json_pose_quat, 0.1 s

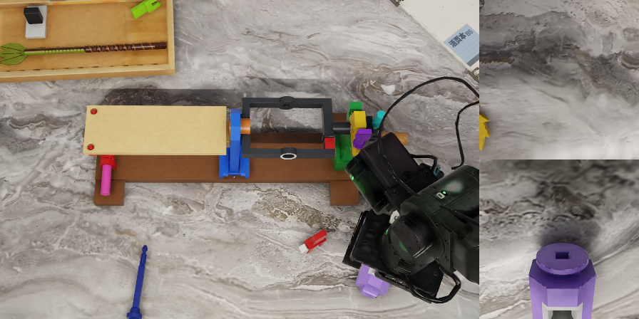R 155 -206 64, -1 0 -100, -41 -91 0, 63. L 314 390 94, 35 -10 -93, -7 -99 8, 88. Camera -4 -6 834, 36 -2 -93, 1 -100 3
{"right": {"position": [0.155, -0.206, 0.064], "rotation": [0.001, 0.977, -0.212, -0.005], "gripper": 0.063}, "left": {"position": [0.314, 0.390, 0.094], "rotation": [0.044, 0.982, -0.027, 0.180], "gripper": 0.088}}

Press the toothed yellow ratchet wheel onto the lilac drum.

{"left": {"position": [0.305, 0.459, 0.054], "rotation": [-0.003, 0.988, 0.073, 0.135], "gripper": 0.087}}
